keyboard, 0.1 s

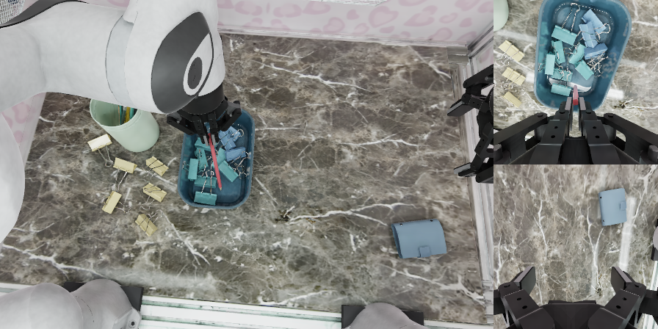R 316 442 163, -1 100 1, -6 1 -100, 85. L -69 553 214, 3 97 -23, 99 0 13, 6. Camera 754, 0 96 28, 100 0 0

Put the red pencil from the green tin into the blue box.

L> a2 f8 w10 x6
